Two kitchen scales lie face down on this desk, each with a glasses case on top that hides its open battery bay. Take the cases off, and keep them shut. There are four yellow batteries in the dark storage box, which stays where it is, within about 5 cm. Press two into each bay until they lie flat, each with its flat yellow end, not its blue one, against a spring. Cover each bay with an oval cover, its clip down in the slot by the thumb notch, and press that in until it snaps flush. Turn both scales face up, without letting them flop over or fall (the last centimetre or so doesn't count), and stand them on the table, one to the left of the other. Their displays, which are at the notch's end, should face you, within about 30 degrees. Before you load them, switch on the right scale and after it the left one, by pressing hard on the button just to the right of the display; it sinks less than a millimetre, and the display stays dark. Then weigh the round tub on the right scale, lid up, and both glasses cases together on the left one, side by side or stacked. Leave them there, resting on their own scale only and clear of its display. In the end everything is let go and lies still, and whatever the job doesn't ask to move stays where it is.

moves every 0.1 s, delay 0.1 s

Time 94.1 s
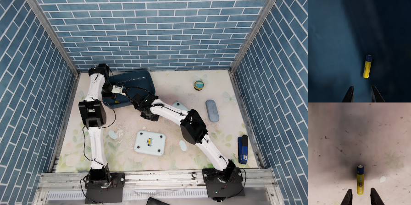C559 R489741364508597521595499469021 L430734393521598499486502401020

R499508503 L504524496497510497500
R500508502 L503522498498505498500
R501509502 L503522498498503498500
R501507502 L502519500
R501506502 L502516502
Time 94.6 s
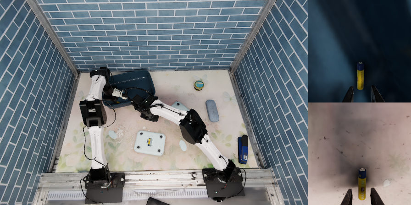C559 R489742364507597522595500469021 L430739392522597495478500402020

R502504502 L502514502
R502504501 L502514501
R502504501500501500494 L502512500
R502503501499501500494 L502510500
R501502502500501500489 L502508501
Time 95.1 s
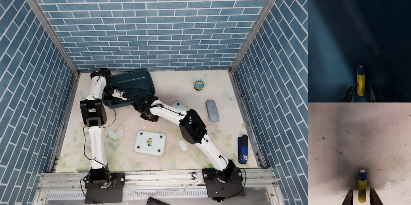C559 R489743364507597522595500469016 L431741392522597495478500402020

R501500502500501500491 L502508500
R501500502500501501493 L502508500
R501500502500501500495 L502508500
R500500501500501500495 L501507499
R500500500500500500495 L501507499
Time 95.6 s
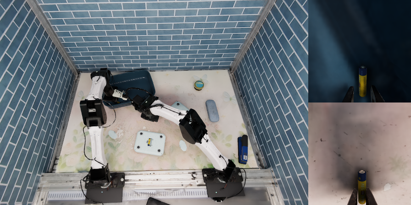C559 R489743365507597522595500468009 L431741393523597496478501402020

R499499500500500500504 L500506499
L500504499
L500501499500500500494
L500499500500500500494
L500498500500500500490
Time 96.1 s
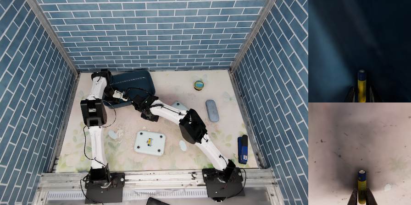C559 R489743365507597522595500468009 L431743392523597494478499403015

L500497501501500500492
L500497501501500500494
L500497501501500500495
L500497501500500500495
L500497501500500500495
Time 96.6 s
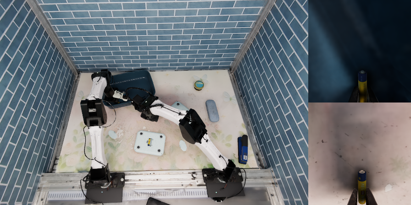C559 R489743365507597522595501468009 L431743392523597494478499403009

R499487498 L500497501501500500504
R499475497
R512468497498503501500
R527467496496507502500
R532472494495507501500
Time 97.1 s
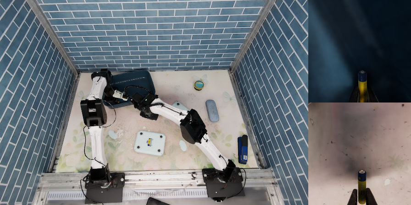C559 R490739365507598521594500466009 L431743393523597495478500403009

R539467497495510504500 L499490499
R539465500496511506500 L498480500502500500500
R541468498495512506500 L497472501503500500500
R542473498495513507500 L501460497505497501500
R543479497494513507500 L504449493506493501500
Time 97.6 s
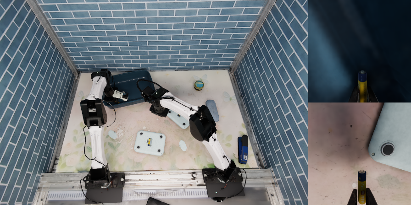C559 R506733368508599513588499452009 L431741392523597494477499403009

R542483495494512507500 L507443489506491501500
R539486497495512507500 L510441489506488501500
R538489498496512508500 L513447486504487501500
R537492499497512509500 L516453482502486501500
R524491498499508508500 L511467485501488501500
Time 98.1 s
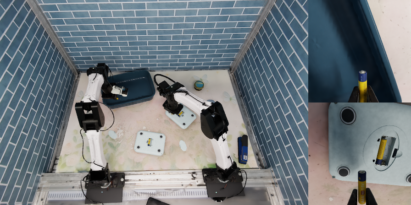C559 R525733368506600502578496437009 L435722387523597503488506401009

R520494499499507508500 L511466484501487501500
R518497500500507508500 L511465482501484501500
R519499498499507507500 L512464481501484502500
R514503499500505506500 L516462477501481503500
R506506501502503505500 L518463473500479504500
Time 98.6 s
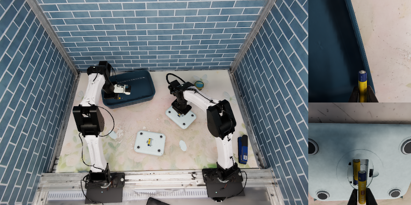C559 R535737369503600497570496429009 L441711381522597506502506400009

R499503499503500505500 L513474478499481504500
R496498499503499504500 L513479476499479504500
R496496499503499504500 L515483474498475505500
R496495498502499504500 L509487480499479504500
R496495497502499504500 L514486480500478504500
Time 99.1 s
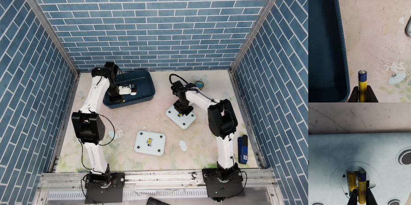C559 R536739369502600497570497428009 L450705370518598505522501402009

R496496497501499504500 L515489476499475505500
R496496497501499503500 L510492482500479505500
R496495498501499503500 L514491481500477505500
R497495499 L515491478500474505500
R497496499 L510493482500478504500
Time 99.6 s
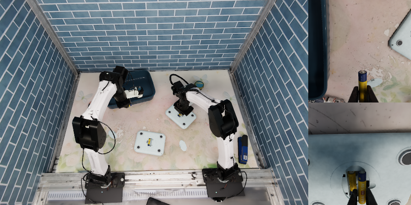C559 R535739369499600499570500428009 L457704360513599502542496409009

R499495499 L513492480501477504500
R501495499 L515492478500474504500
R502496500 L510493483501478504500
R503498499 L514493480500476505500
R502500499 L515495476500474505500
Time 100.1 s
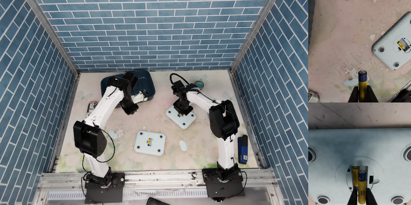C559 R535738369497600500570502429009 L466703351510600500560494421009

R502501499 L509495481500478505500
R502501499 L512498478500477504500
R502501499 L514500477500474504500
R502500500 L509500483501478504500
L513504483503478504500
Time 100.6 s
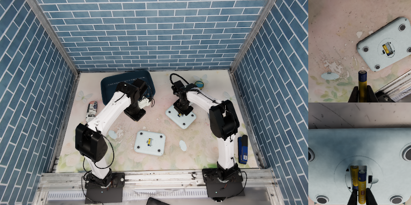C559 R535738369498600499570501429009 L474705340505600495577493437009

L514509483503476504500
L510508486504479503500
L514513488505480502500
L515518490507479501500
L514519491507480501500
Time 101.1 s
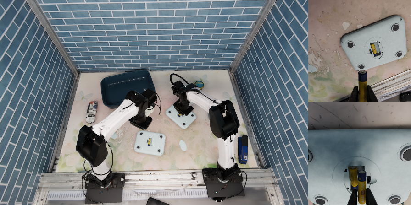C559 R535738368499600499570500429009 L479712331502600492589495454009

L515523492507481501500
L516525496508481500500
L516530495509481501500
L513519501509484500500
L513518504510486499500
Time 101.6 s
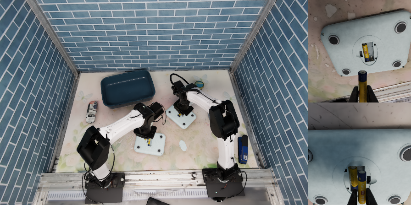C559 R535737369499600499570500429009 L485725322499600491595498469009

L511517506510487499500
L508520504508488501500
L509517504508490501500
L508513507507491500500
L504514508506493501500
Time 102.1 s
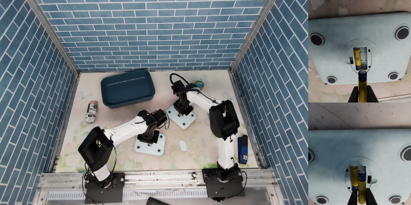C559 R535737369498600499570501429009 L488731320501600495598498479009

L501514508506494502500
L501514508505496502500
L500513508505497502500
L500512508505497502500
L500512508505497503500
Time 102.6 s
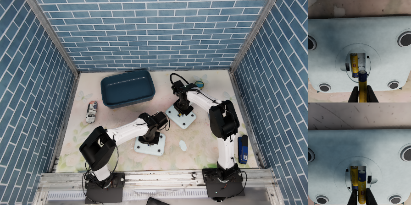C559 R535737369498600499570501429009 L489735321502600496598498482009

L500511508505497503500
L499508508505498503500
L498505507504498503500
L498503507504498503500
L498503507504498503500
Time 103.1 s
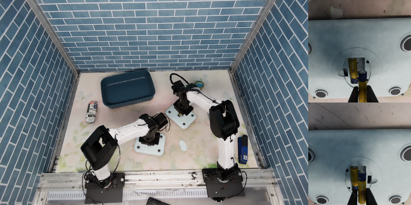C559 R535737369498600499570501429009 L489737321502600497598498482009

L498503507504498503500
L498502506504498502500
L499501505503499501500
L500500503
hold
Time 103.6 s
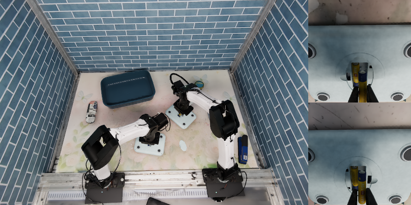C559 R535737369498600499570501429009 L489738322500600500599501484009

hold
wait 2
R499503499 L500503499
R499506499 L501506498
R499508499499500501500 L501509498
R499510499 L502510498
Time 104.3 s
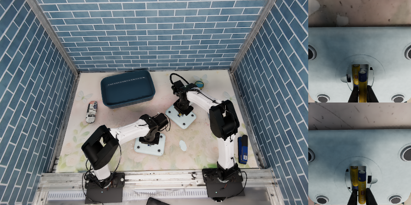C559 R535737369498600500570501429009 L489739322499600501599501484009

R499510498 L501507499
R498509497 L501504500
R499507496 L501502500
R500507496
R500507496
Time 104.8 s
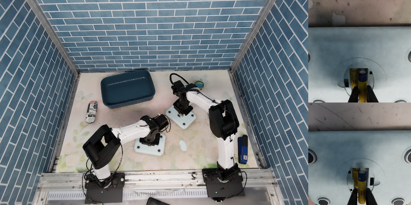C559 R535738369498600500570502429009 L489741322499600501599501483009

R500507496
R500507496
R502505498 L500501501
R504502502 L501500503
R503500503 L501500504
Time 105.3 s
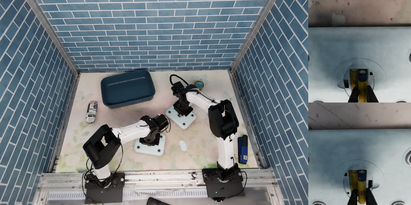C559 R535740368498600498570500429009 L489741322499600500599501484009

R503499503 L502499505
R503499503 L502497505
R502498502 L502497505
R502498502 L502497505
R502498502 L502497505
R502498502 L502497505
R501498502 L502497505
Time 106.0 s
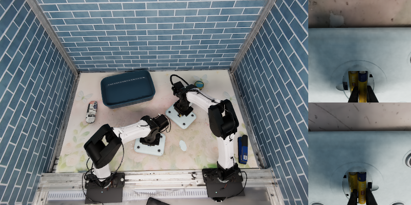C559 R535740369497600498571500429009 L489742322499600500599501484009

R501498502 L502497504
R501498502 L501497504
R501498502 L501497502
R501498502 L501497501
R501499502 L501498501
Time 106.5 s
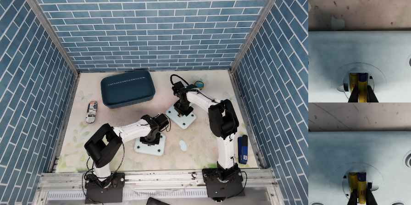C559 R535740369497600498571500429009 L489741323499600500599501483009

R501498502 L501498501
R501498502 L501498501
R501498502 L501498501
R500498501 L501498501
R500499501 L501498501
L501498501
L501498501
L501499501
R500499501500500500514 L501499501500500500514
R500499501500500500508 L501499501500500500509
L501499501500500500505
